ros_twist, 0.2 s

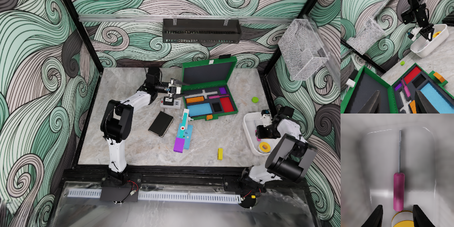R 253 -423 52, 25 0 -97, 2 -100 1, 41. L 406 -13 231, -3 -100 -8, -74 8 -67, 45. Camera -159 45 956, 50 3 -86, 3 -100 -1

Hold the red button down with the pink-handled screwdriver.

right_twist: {linear: {x: 0.002, y: 0.000, z: -0.006}, angular: {x: 0.00, y: 0.00, z: 0.00}}
right_gripper: {position: 0.041}
left_twist: {linear: {x: 0.000, y: 0.000, z: 0.000}, angular: {x: 0.00, y: 0.00, z: 0.00}}
left_gripper: {position: 0.046}
